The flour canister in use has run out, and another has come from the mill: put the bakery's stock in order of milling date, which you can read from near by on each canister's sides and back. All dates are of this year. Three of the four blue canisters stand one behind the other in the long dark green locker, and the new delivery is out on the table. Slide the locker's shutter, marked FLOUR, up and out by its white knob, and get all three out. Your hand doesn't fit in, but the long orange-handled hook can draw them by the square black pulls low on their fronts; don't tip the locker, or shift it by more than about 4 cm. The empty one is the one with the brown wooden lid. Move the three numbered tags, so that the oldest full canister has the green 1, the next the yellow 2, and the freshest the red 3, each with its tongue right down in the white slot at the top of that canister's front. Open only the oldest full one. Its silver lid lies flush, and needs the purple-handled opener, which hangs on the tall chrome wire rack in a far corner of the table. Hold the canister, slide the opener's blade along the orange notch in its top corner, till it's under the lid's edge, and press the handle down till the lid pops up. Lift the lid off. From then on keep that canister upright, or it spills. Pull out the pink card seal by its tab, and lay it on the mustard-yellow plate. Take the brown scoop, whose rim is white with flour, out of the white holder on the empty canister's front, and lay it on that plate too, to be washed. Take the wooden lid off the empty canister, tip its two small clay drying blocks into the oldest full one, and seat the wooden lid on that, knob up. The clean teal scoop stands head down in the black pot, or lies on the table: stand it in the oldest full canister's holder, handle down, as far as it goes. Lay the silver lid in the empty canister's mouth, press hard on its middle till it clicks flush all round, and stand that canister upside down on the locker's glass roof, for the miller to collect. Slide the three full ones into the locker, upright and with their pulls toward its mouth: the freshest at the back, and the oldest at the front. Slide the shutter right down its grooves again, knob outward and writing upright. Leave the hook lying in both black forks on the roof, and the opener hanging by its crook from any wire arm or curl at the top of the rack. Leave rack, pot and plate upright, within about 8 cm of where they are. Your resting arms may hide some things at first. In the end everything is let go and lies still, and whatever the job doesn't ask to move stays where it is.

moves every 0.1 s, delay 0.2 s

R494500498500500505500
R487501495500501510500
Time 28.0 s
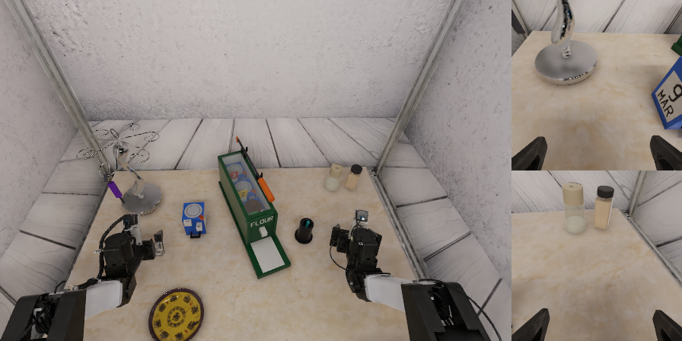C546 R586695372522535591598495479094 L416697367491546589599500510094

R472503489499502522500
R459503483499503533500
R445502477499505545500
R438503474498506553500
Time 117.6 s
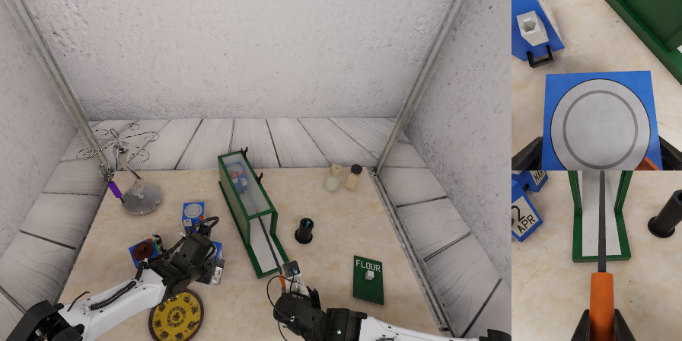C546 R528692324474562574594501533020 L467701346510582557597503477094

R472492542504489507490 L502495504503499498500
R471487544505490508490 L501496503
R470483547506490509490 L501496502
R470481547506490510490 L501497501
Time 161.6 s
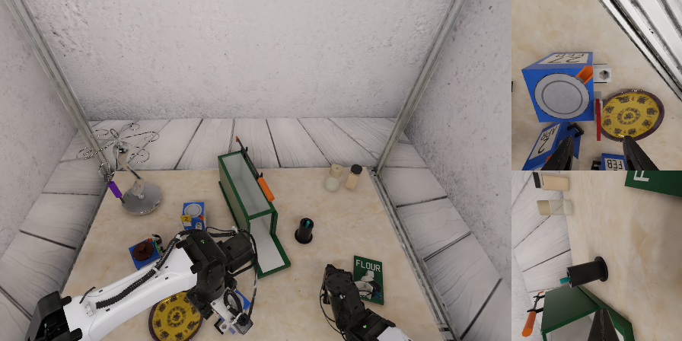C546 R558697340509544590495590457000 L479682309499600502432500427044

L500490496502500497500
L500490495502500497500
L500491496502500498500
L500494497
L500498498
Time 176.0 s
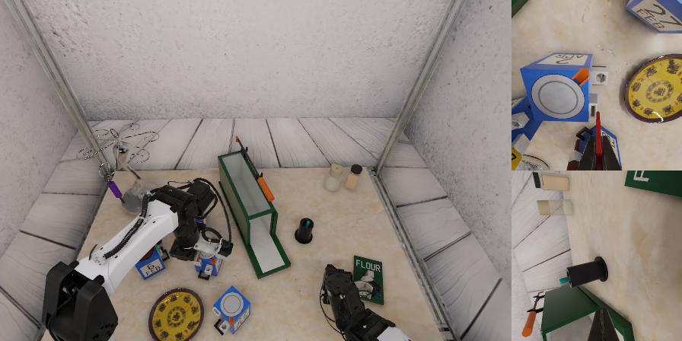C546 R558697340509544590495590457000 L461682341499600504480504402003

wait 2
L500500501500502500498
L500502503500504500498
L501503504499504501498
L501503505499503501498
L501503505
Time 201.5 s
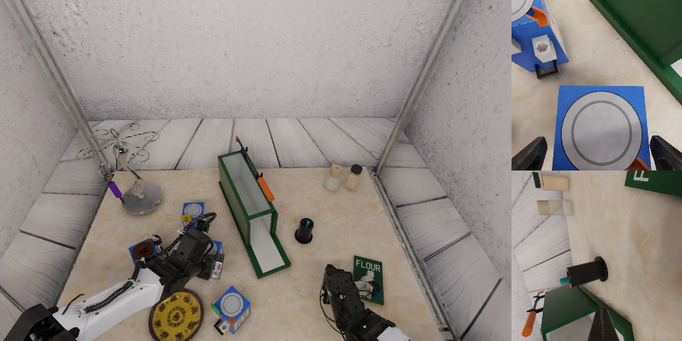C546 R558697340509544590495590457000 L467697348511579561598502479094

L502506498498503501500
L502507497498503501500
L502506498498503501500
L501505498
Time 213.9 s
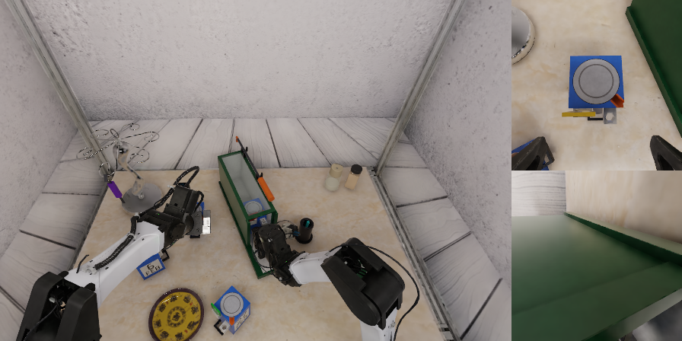C546 R504705376469544585515590459000 L453684371493580559600502509094

L500498501
L500498501
L500498501
L500498501
L501498501
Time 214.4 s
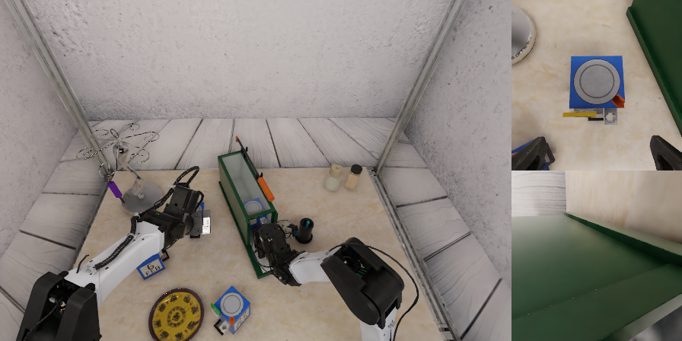C546 R504705376469544585515590459000 L453684371493580559600502510094

L501498501
L501498501
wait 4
R503498493 L500504504501501500500
R505496485 L501508509
R513493468500501500500 L501516518502502499500
R517483455502502502500 L501523525502502499500
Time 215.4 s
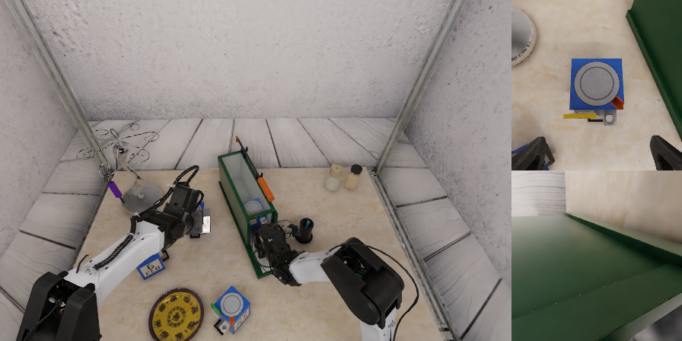C546 R505707375470545584516589458000 L453684372493579560600502510094

R534481445502507502500 L500525526502502499500
R546481442502513502500 L501523524502503499500
R565483451502520502500 L503519522502504499500
R577487459501526501500 L503516521503504499500
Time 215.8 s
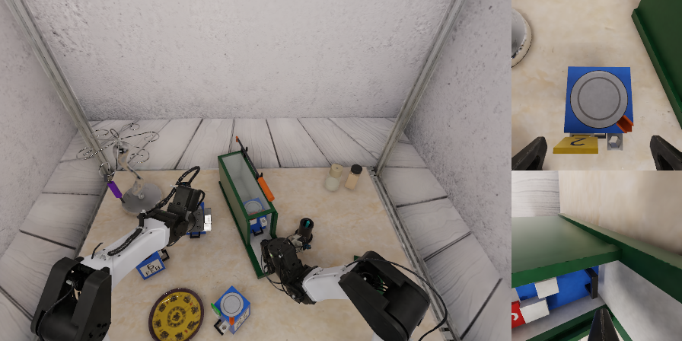C546 R515704359472546584515589457000 L452692378492580560599502511094

R584495463499528499500 L502514516501503499500
R588502462497528497500 L501513510499502499500
R584508463495526495500 L501508505
R576513462492523493500 L501504503
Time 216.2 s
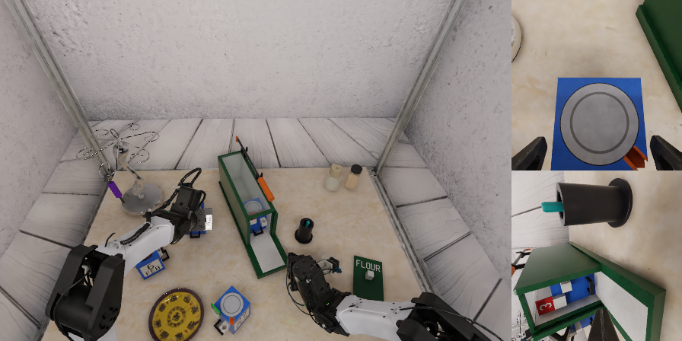C546 R537699348490543590503590457000 L451698383492580560599502511094

R552508474496516496500 L502502502
R533501484499510499500 L501502502
R518502491500506500500 L501502502
R511503494499504499500 L501503502
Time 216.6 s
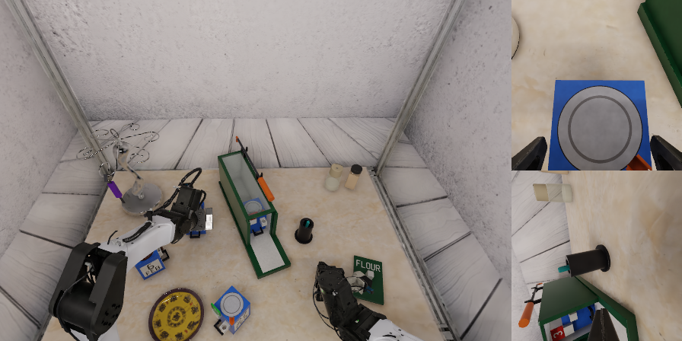C546 R554697342506543590496590457000 L451698383492580560599502511094

R507506495498502499500 L501503501
R506507495498502499500 L501503501
R505506495 L501502500
R504506495
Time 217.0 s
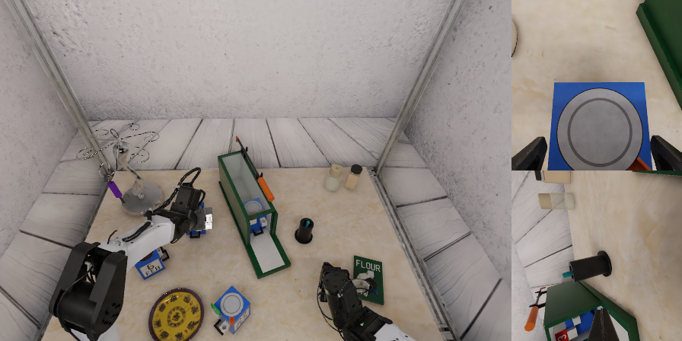C546 R556696342507543590495590458000 L452698383493580560600501509094

R504504496
R503502498
R502501499
hold
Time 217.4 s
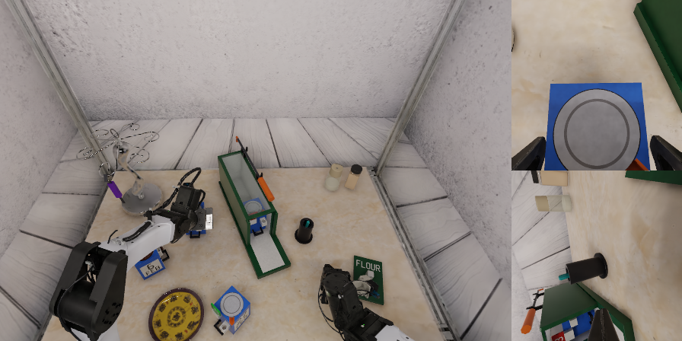C546 R557698341508544590495590456000 L452698384494580560600501509094

hold
hold
L499501499500500501460
L500501499500500501460
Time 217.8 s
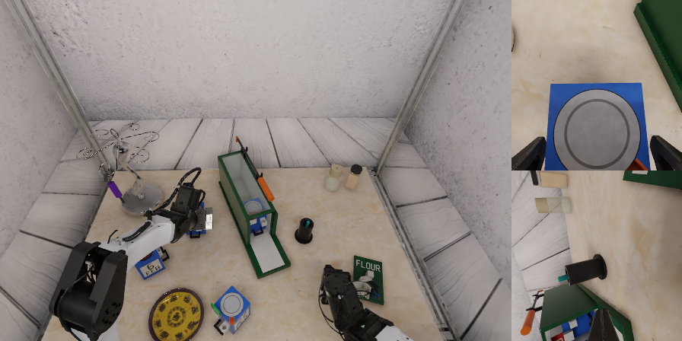C546 R557698340509544589495590456000 L452698384494580560600501509094

L500501499500500501460
L500501499500500500460
L500501499500500500460
L500501499500500500460
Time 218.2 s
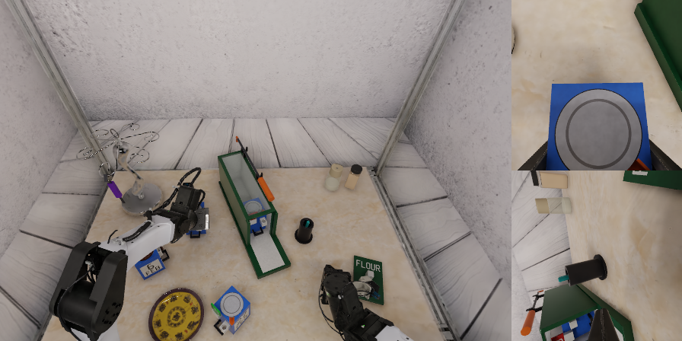C546 R557698340509544589495590457000 L452698384494580560600501509070

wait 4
L500495497499500501490
L501490494
L506484479499496501490
L510480463499492501490
L517474441499486501490
L523469427501482500490
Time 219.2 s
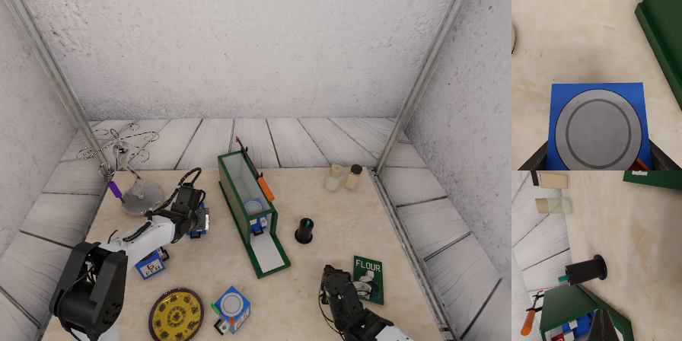C546 R557698340509544589495590456000 L453698381492580559599503511070

L527467429503479500490
L525465437506477499490
L522466447508475499490
L521466452508474499490
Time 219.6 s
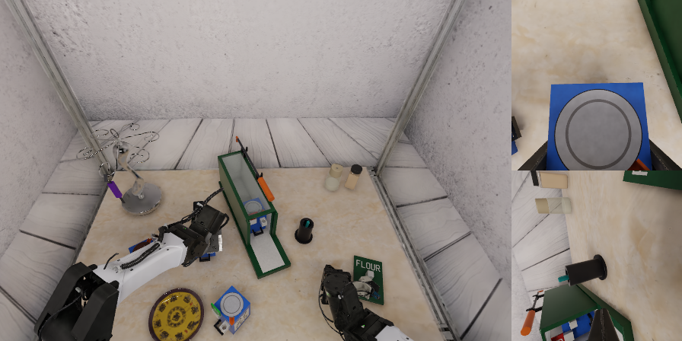C546 R557698340509544589495590456000 L467695357485584553598505519070

L529463462509474499490
L536465471510476499490
L545475490508482501490
L547484502505489503490
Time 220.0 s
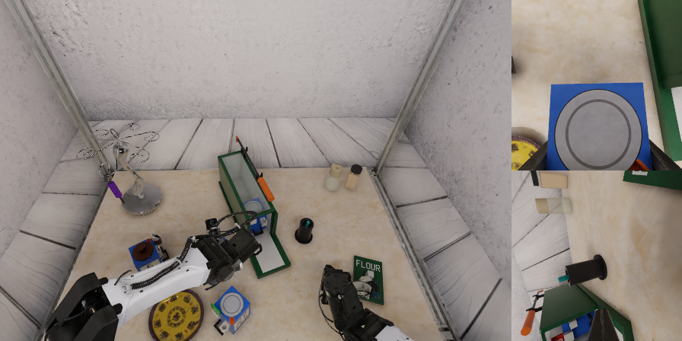C546 R557698340509544589495590457000 L482690343479583551594503534070

L548485517505494504490
L548483524505497505490
L541482522505498506490
L534482518504498508490
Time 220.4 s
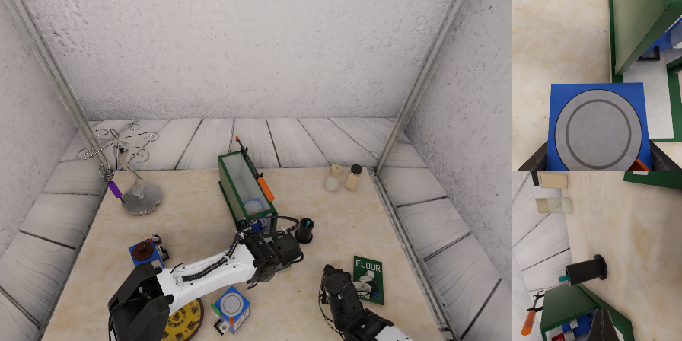C546 R557698341509544590494590457000 L503691347477584549592502539070

L520487513505498506490
L510490512506499504490
L498491509506499504490
L497491510506500503490
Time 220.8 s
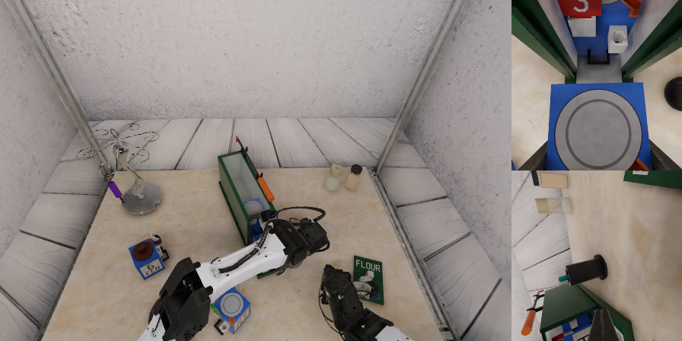C546 R557698341509544590494590457000 L517693353478583550592501539070

L497490509506500503490
L497490508505500503490
L496490507505499503490
L495490507505499503490
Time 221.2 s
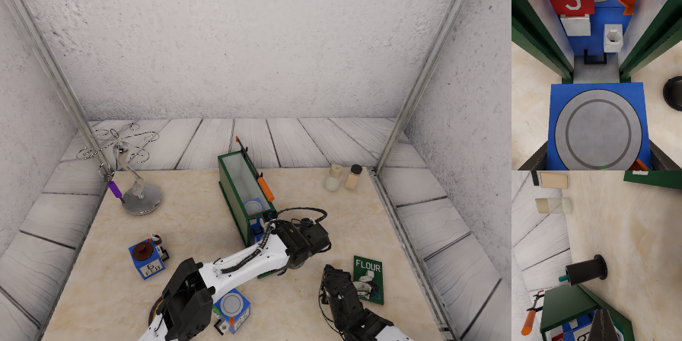C546 R557698341509544590494590457000 L517693353478583551592501538070

L495490507505499503490
L496490507505499503490
L496490506504499502490
L495490505504499502490
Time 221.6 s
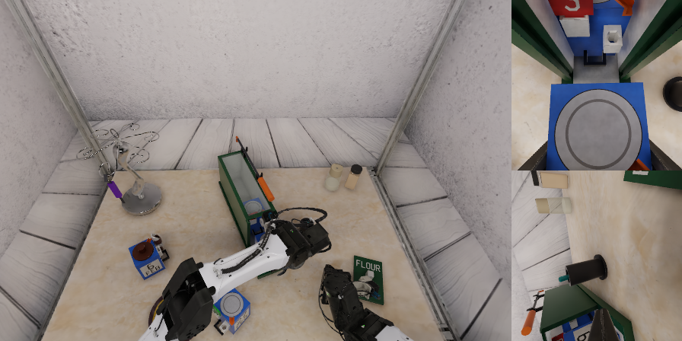C546 R557698341509544590494590457000 L517693354477582552592502538070

L495490503503499501490
L496491502
L497492501
L498494500
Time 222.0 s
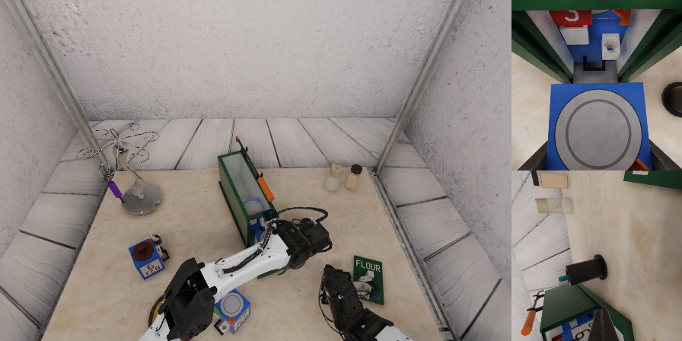C546 R557698341509544590494590457000 L517692355475580554592502539070

L499495499
L500496499
L500496499
L500496499
L500496499
L500496499
L500496499
L500496499
L500497499
L500498499
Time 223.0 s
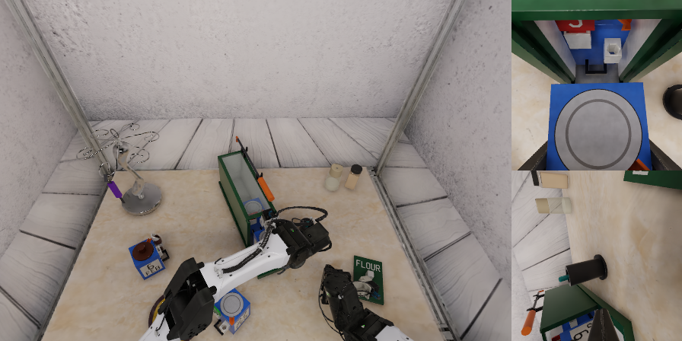C546 R557698341509544590494590457000 L516691355475580554592502539070

hold
hold
L500503499
L500502499
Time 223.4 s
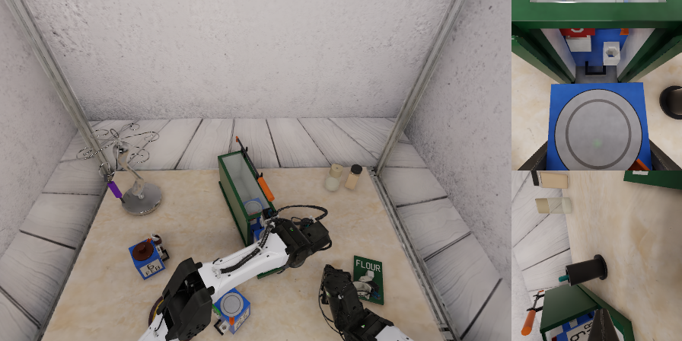C546 R557698341509544590494590457000 L516690355476580555592501539070

L500505501498500500490
L500507502
L499509505497501500490
L499511507497501499490
L498511510497502500490
L498510511497502500490
L500507512498502499490
L501507512498502499490
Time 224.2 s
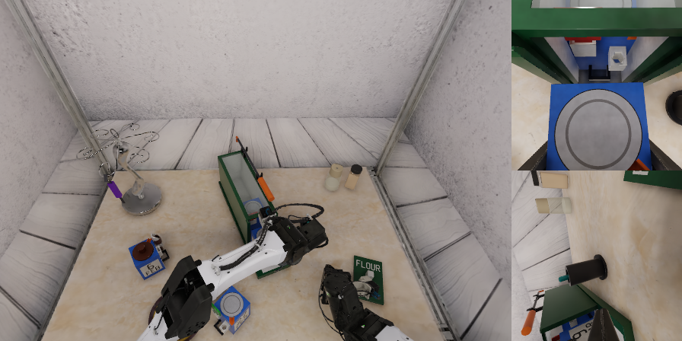C546 R557698341509544590494590457000 L514691358474580554592503540070

L501507513
L500507516
L498507516
L499508512
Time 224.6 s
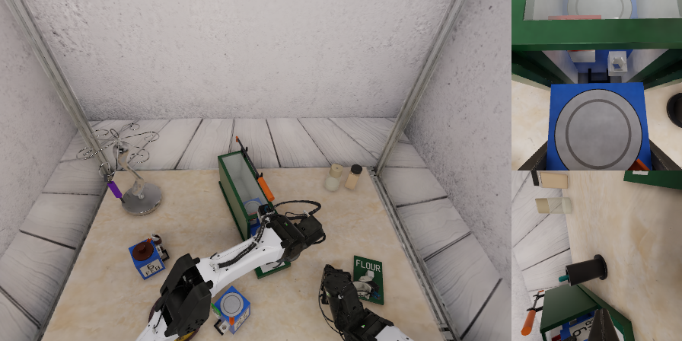C546 R557698341509544590494590457000 L513692360475581553592502539070

L501508508
L501508506
L501508505
L501508504
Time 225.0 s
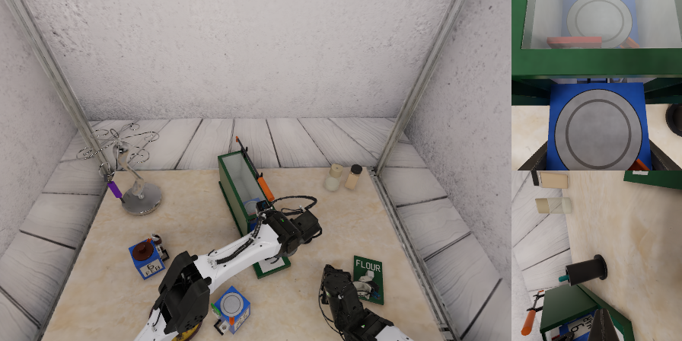C546 R557698341509544590494590457000 L512692362476581554592501539070

L501508504
L501508504
L501508503
L501508502
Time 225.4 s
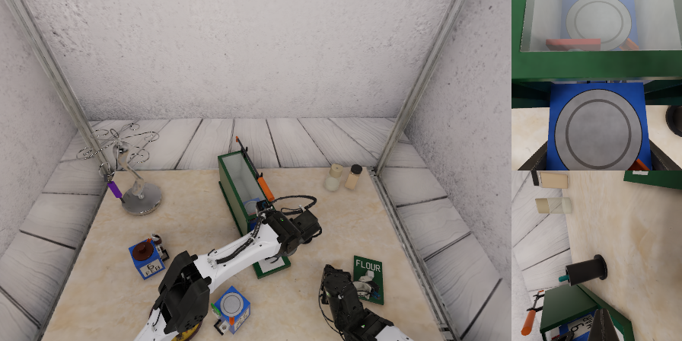C546 R557698341509544590494590457000 L512692363476581554592502538070

L501508502
L501507502
L501507502
L501506502
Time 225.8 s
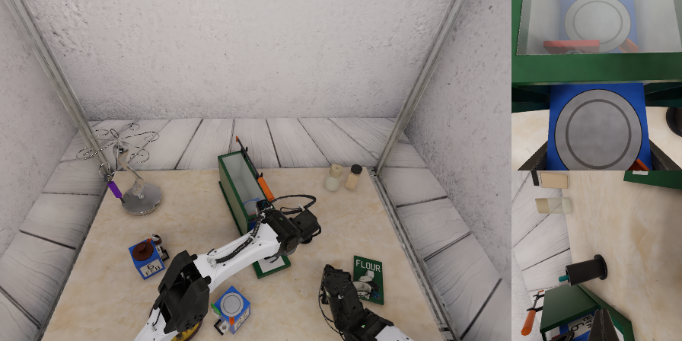C546 R557698341509544590494590457000 L512692363477581553593502538070

L501504501
hold
hold
L501501499500500500525
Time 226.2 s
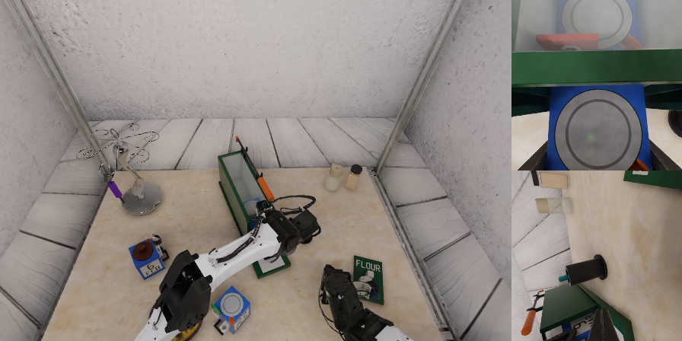C546 R557698341509544590494590457000 L512693363476581553592502538070

L501501498500500500525
R491500501500498500500 L501501498500500500522
R482500502501495500500 L500503495
R461496504503488501500 L500503491497501501500
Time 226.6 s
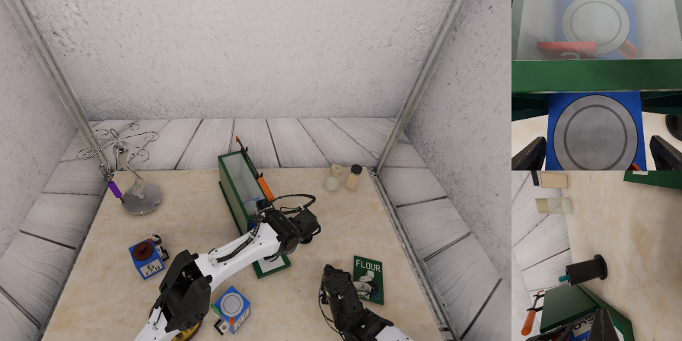C546 R557698341509544590494590457000 L512692365477580555592501539094

R445492507505484503500 L500501490497501502500
R424487510506477505500 L500493483496500503500
R410481513508473506500 L500486477496500503500
R408482519508472507500 L499478469496499504500
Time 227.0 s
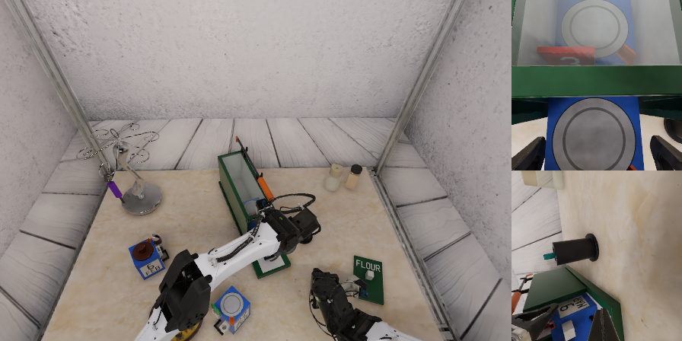C546 R544702339495546588505589454000 L512691365477580555592500539094

R412484522508473507500 L498476460495499505500
R438490530506482506500 L493469457498500501500
R457494534505489505500 L487466458500499498500
R474496535504495504500 L461470466502501496500
